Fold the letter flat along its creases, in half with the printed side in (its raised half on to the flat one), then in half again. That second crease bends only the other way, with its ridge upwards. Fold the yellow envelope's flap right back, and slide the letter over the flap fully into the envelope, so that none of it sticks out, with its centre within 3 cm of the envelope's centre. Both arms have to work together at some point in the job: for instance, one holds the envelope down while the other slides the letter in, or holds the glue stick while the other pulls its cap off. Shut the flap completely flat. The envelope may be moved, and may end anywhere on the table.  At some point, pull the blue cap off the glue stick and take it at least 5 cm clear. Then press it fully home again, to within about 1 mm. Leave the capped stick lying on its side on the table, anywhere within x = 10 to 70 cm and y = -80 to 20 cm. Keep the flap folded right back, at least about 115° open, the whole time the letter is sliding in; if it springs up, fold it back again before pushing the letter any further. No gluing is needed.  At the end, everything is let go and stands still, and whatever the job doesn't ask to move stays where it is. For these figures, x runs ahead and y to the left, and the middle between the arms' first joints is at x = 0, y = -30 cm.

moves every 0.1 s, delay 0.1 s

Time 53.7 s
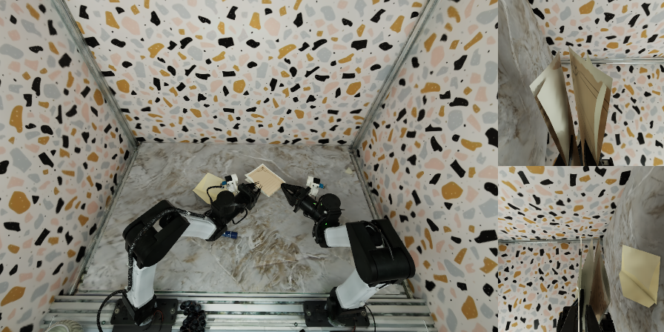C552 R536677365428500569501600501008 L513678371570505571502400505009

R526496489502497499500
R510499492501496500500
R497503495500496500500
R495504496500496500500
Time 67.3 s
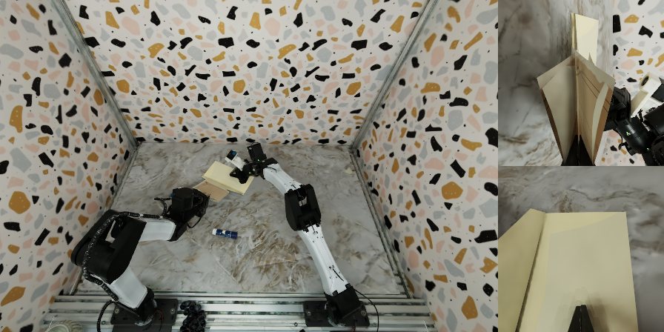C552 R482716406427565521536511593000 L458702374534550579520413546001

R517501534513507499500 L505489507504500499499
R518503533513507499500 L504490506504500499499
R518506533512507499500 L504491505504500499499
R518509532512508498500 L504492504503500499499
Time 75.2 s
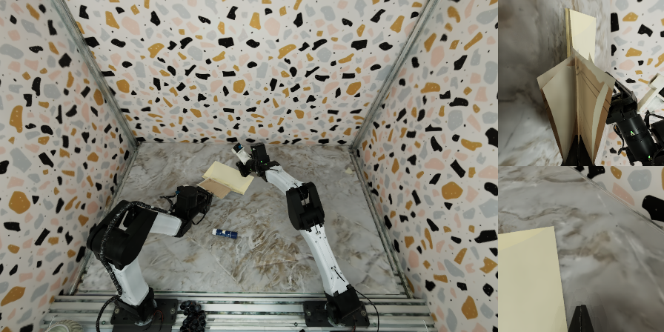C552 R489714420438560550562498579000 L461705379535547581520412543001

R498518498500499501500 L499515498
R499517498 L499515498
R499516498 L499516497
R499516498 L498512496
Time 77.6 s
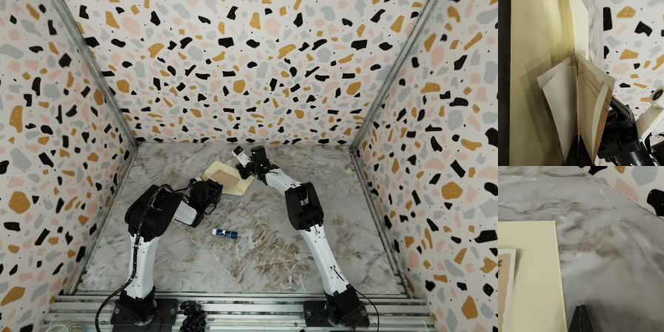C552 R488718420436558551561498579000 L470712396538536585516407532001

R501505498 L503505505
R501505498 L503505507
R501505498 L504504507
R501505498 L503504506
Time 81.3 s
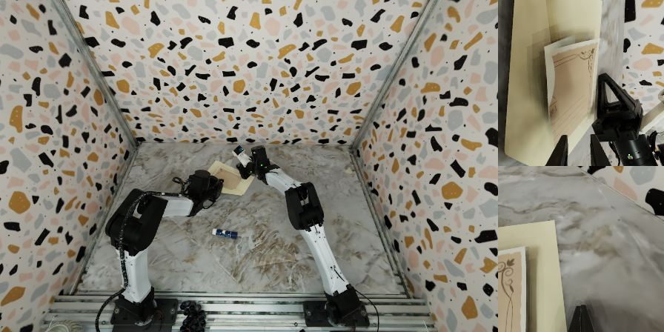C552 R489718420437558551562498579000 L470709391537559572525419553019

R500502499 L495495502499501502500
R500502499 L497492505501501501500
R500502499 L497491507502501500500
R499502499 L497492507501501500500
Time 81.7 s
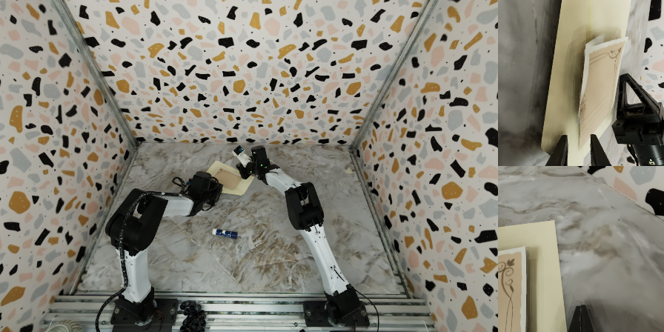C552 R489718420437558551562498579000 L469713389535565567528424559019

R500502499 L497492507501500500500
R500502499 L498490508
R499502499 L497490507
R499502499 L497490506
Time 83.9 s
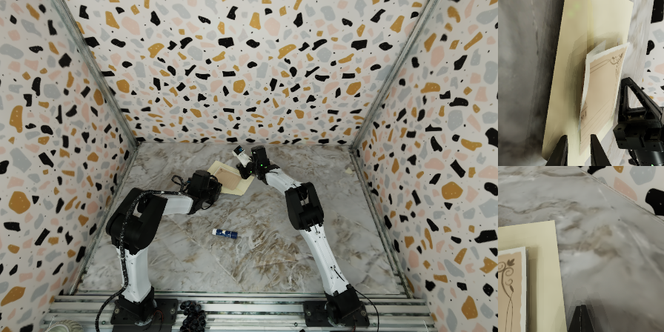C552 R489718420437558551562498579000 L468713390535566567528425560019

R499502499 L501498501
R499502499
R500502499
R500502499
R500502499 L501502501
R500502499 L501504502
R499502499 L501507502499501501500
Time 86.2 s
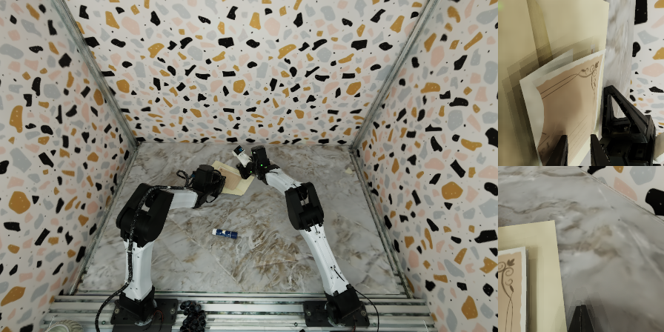C552 R489718420437558551562498579000 L472712399536561571527421554019

R499502499 L502525501493500503500
R499502499 L502524501493500503500
R500502499 L502523501493500503500
R500502499 L502523501493500503500
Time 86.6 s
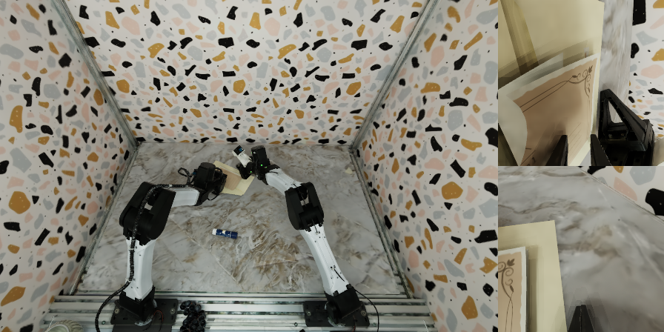C552 R489718420437558551562498579000 L473712402536561571527420554019

R500502499 L502523500493500503500
R500502499 L501524498493500503500
R499502499 L500526495493500503500
R499502499 L499526494493499503500
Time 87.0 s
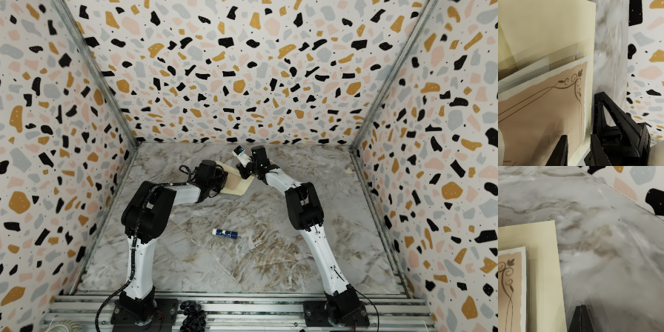C552 R489718420437558551562498579000 L474711404536561571527420554019

R499502499 L499526493493499503500
R500502499 L499525494494499502500
R500502499 L499525494494500502500
R499502499 L499522494494500502500
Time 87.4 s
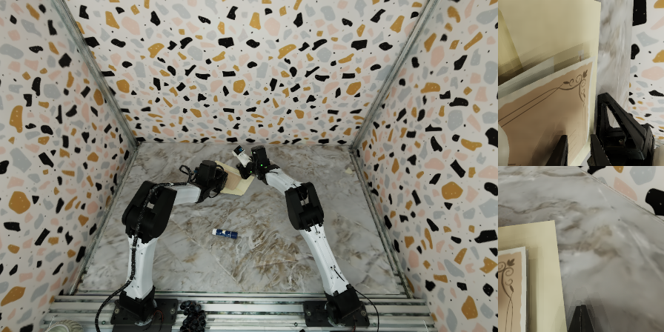C552 R489718420437558551562498579000 L474713404536562570527422556019

R499502499 L500513495496500501500
R499502499 L500513494496500501500
R500502499 L499513494496500501500
R500502499 L499513494496500501500
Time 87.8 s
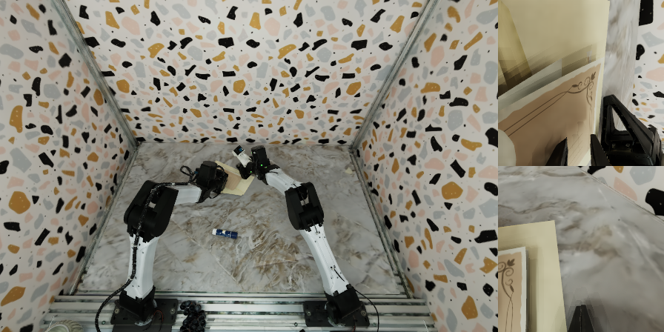C552 R489718420437558551562498579000 L474714404536562569527422556019

R499502499 L499512494496500501500
R499502499 L499512494496500501500
R500502499 L499512494496500501500
R500502499 L499511494497500501500
R500502499 L499511494497500502500
R500502499 L499511494497500502500
R500502499 L499512494496500502500
R500502499 L498511494496500501500
R500502499 L498511494496500501500
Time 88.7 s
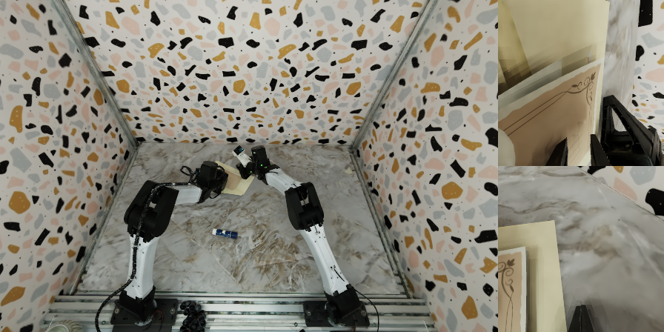C552 R489718420437558551562498579000 L474714404535562570527422556019

R500502499 L498511494496500501500
R500502499 L499491497499500501500
R499502499 L500470500501500500500
R499502499 L500463500
R500502499 L500455501
R500502499 L496453494503501499500
R500502499 L491452489506500498500
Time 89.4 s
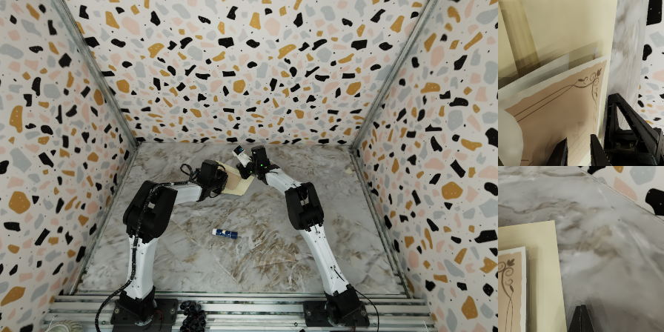C552 R489718420437558551562498579000 L474714402534567566529426561019

R499502499 L488452483508500497500
R500502499 L486453480510501496500
R500502499 L486454483512501495500
R499502499 L487455486514501495500
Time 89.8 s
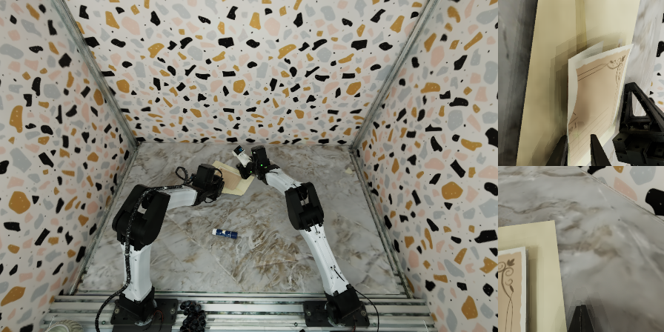C552 R489718420437558551562498579000 L470714392532572561531431566019

R499502499 L492464498514501495500
R500502499 L496471508514501495500
R500502499 L498478514513500496500
R499502499 L497483514511500497500
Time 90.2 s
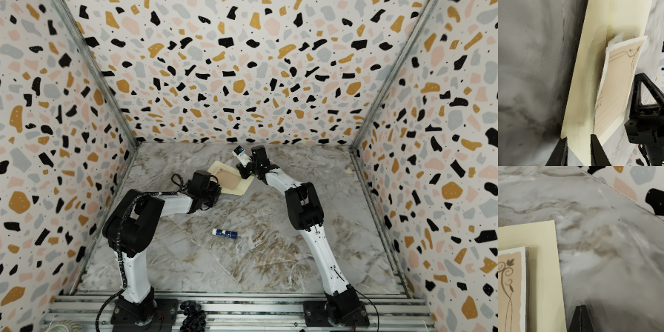C552 R489718420437558551562498579000 L468714386533572561531430565019

R499502499 L497487513510500497500
R500502499 L496488512509500498500
R500502499 L495491510508500498500
R499502499 L495494508506500499500
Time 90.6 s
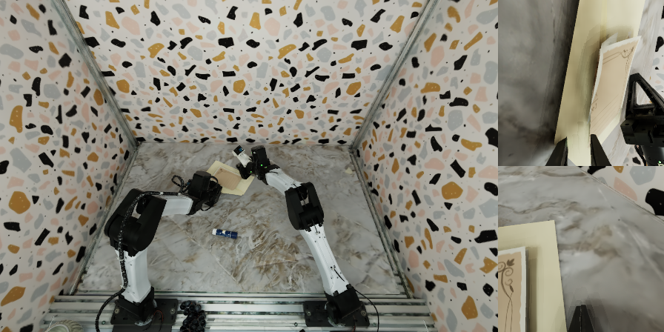C552 R489718420437558551562498579000 L468714387535569564530427562019

R500502499 L494495507505500499500
R500502499 L494498505505500499500
R499502499 L493501504504500500500
R500502499 L493503503503500500500
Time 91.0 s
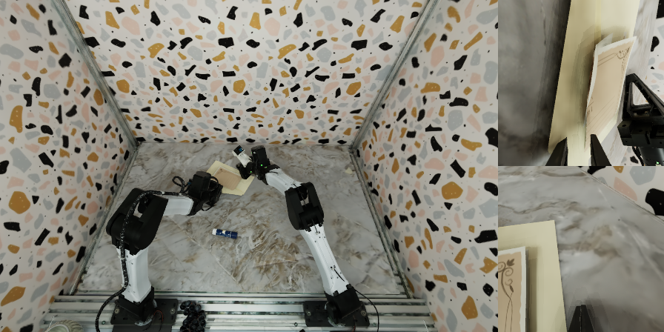C552 R489718420437558551562498579000 L469714389536566566529425560019

R500502499 L492502502
R499502499 L492502500
R500502499 L491503499
R500502499 L491503499
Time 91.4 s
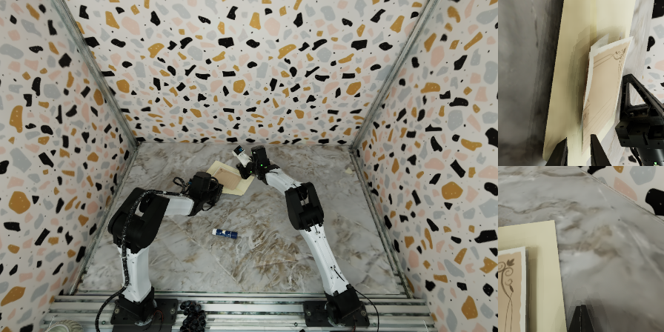C552 R489718420437558551562498579000 L469714389536565567528424558019

R499502499 L491502499
R499502499 L491502498
R500502499 L491502498
R500502499 L492502498
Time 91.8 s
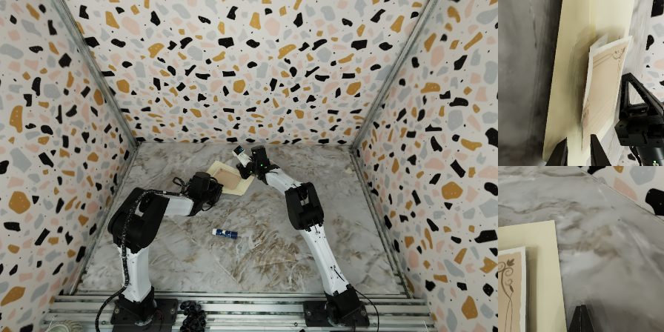C552 R489718420437558551562498579000 L469714389538564567528423557019

R499502499 L493503498
R500502499 L493503498
R500502499 L493503499498498502500
R499502499 L494502499498498502500
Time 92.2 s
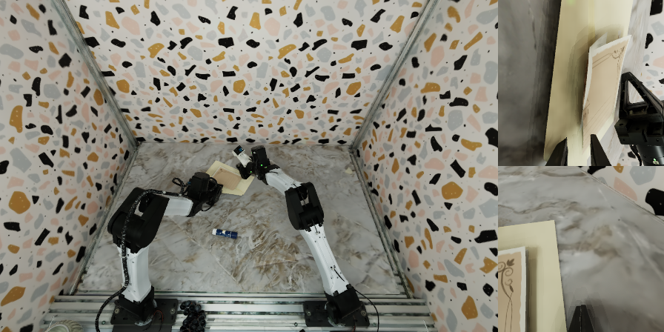C552 R489718420437558551562498579000 L469714389538563567529423556019

R500502499 L494502499
R500502499 L495501500
R500502499 L495501500
R499502499 L496501500
R499502499 L497501499
R500502499 L497501500
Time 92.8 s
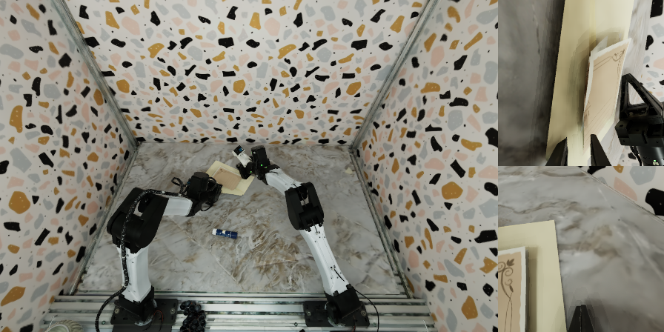C552 R489718420437558551562498579000 L468714389538564567529423557019

R500502499 L498501500
R500502499
R499502499
R500502499
R500502499 L499502500
R499502499 L500503500
R499502499 L500504500
R500502499 L500506500
R499502499 L501506502
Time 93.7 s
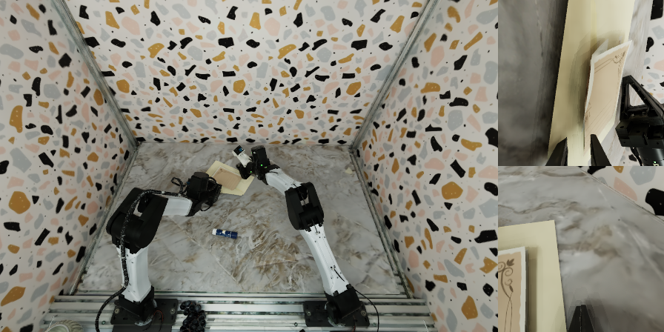C552 R489718420437558551562498579000 L468714389537564567529423557019

R500502499 L502506503
R500502499 L502506505
R500502499 L503507506
R499502499 L504507508
R499502499 L505507509
R500502499 L506507507
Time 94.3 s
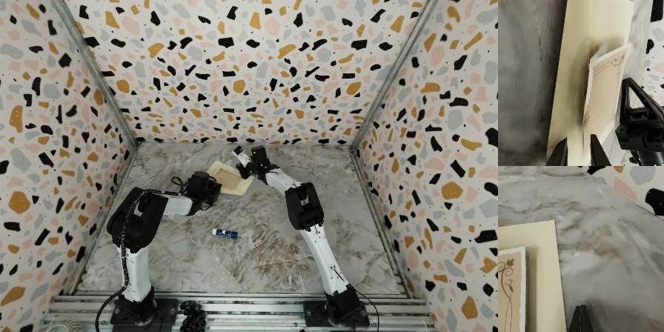C552 R489718420437558551562498579000 L467714390535565568529424558019

R500502499 L506507504
R499502499 L506507503
R499502499 L507507503
R500502499 L507507503
R500502499 L507507503
R500502499 L506507503
R499502499 L507507503
R499502499 L507507503
R500502499 L507507503
R500502499 L507507503
R500502499 L507506503
R500502499 L507507503
R499502499 L508507504
R499502499 L508506506
R500502499 L509507508
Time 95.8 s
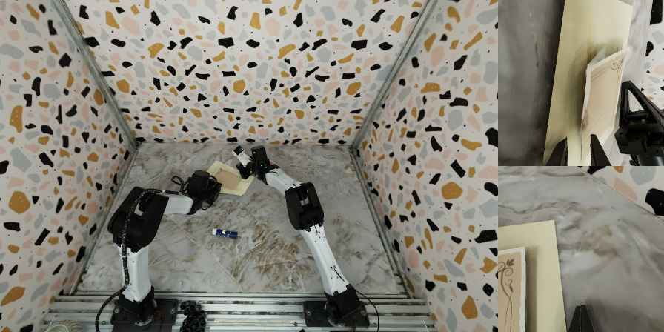C552 R489718420437558551562498579000 L467714391534565568529424558019

R500502499 L510507509
R500502499 L511507509500502498500
R499502499 L512507508500503498500
R500502499 L513507507500503498500
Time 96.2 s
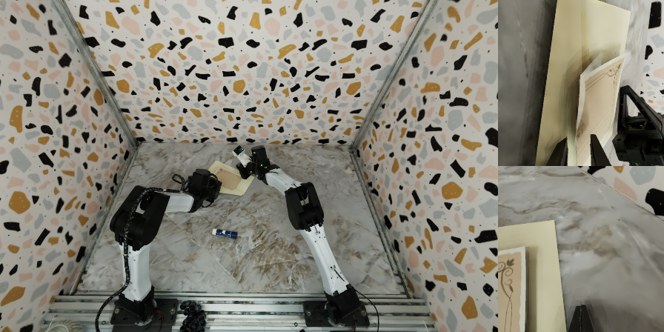C552 R489718420437558551562498579000 L467715394533565568529424558019

R500502499 L514506507500503497500
R500502499 L515507506500503497500
R500502499 L515508506500504497500
R500502499 L515509505500504497500
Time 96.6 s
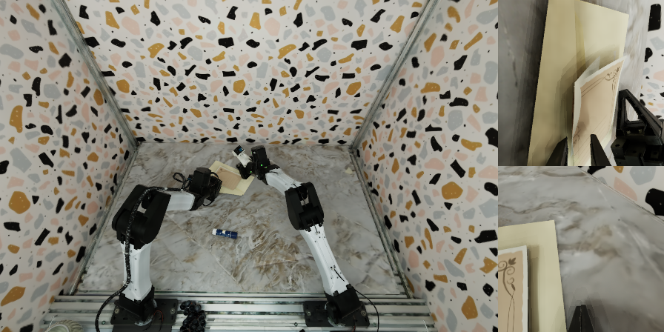C552 R489718420437558551562498579000 L467715395532565569529424559019

R499502499 L516509505500504497500
R499502499 L516510504500504497500
R500502499 L517510504500504497500
R500502499 L518510505499505497500
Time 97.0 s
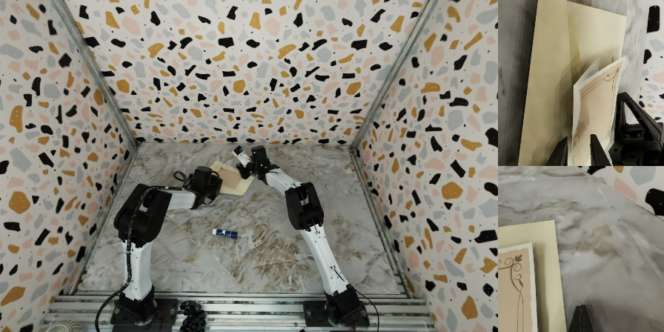C552 R489718420437558551562498579000 L468715397532565569529424558019

R499502499 L518510506499505497500
R500502499 L519511506499505497500
R500502499 L520510505499505497500
R500502499 L520508504499505497500
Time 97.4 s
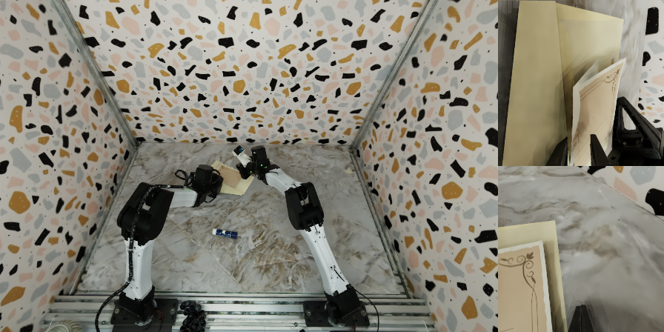C552 R489718420437558551562498579000 L468715400531565569528424558019

R499502499 L520507505499505497500
R500502499 L521507505500505497500
R500502499 L521506505500505496500
R499502499 L520506503500505496500
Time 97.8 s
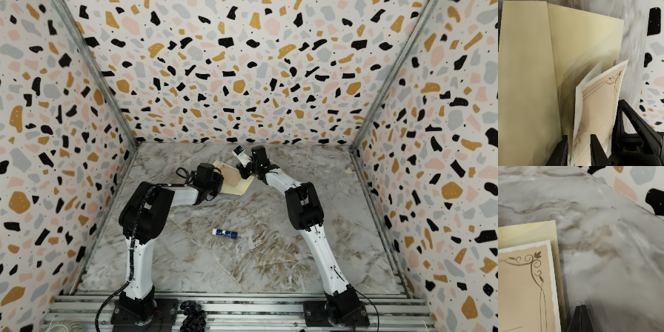C552 R489718420437558551562498579000 L469715401531566568529425560019

R499502499 L520506502500505496500
R500502499 L520506501501505496500
R500502499 L520506501501505496500
R499502499 L520506501501505496500
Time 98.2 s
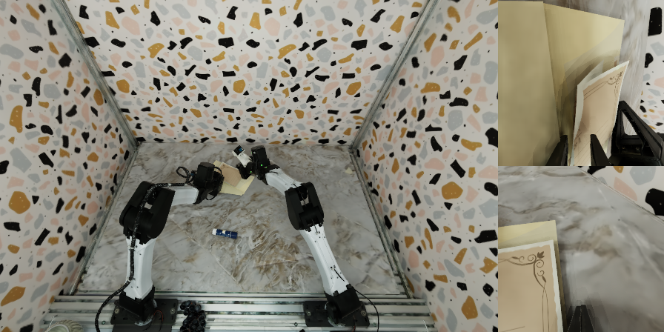C552 R489718420437558551562498579000 L469715402531567568529425560019

R500502499 L520506501501505496500
R500502499 L520506501501505496500
R500502499 L520506501501505496500
R499502499 L520506501501505496500
R499502499 L520506501501505496500
R500502499 L520506501501505496500
R499502499 L520506501501505496500
R500502499 L520506501501505496500
L500500500500500500500
R500502499
R499502499
R500502499 L502499501
R499502499 L503478502503502498500
R499502499 L504457504506503496500
R500502499 L505449500507504494500
R500502499 L510442499510506492500
R500502499 L515441489514508490508
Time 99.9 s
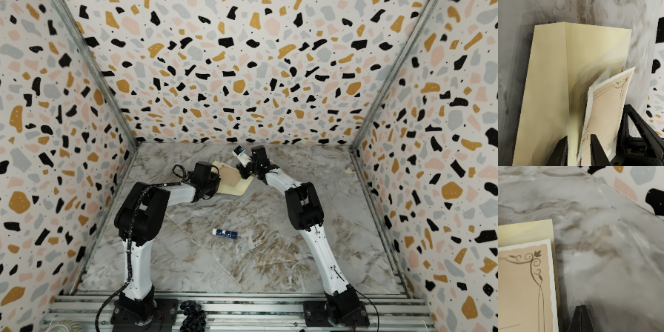C552 R489718420437558551562498579000 L464715398527572564530431566019

R500502499 L519439483518508488508
R499502499 L522440491520508488505
R499502499 L523443494522508487500
R500502499 L524443495525508486500
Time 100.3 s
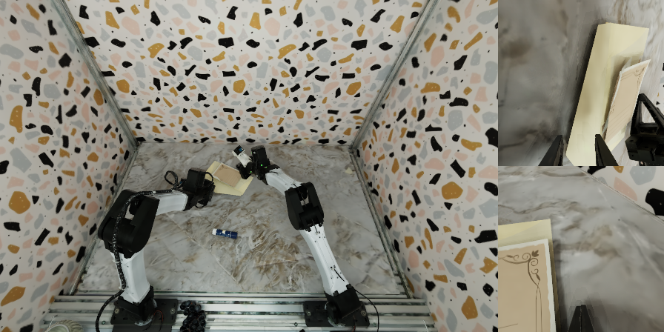C552 R489718420437558551562498579000 L459714386525575561530434569027

R500502499 L525444498524508486500
R500502499 L528449509524508486500
R499502499 L531456519523508486500
R499502499 L530463519521508487500
